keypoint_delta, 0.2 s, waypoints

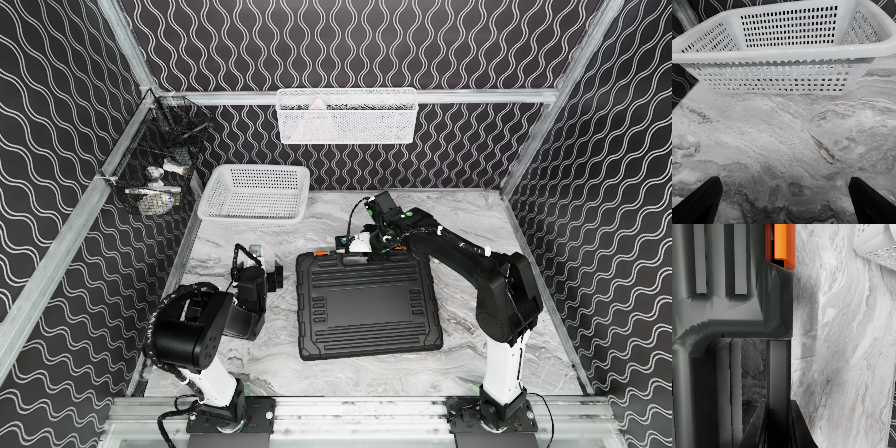R 70 769 514, -39 88 28, -7 -33 94, 16. L -232 826 506, -14 38 92, 99 11 11, 93. Camera 904, -1 78 62, 100 1 0

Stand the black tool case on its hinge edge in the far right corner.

R506468502495487543498493510
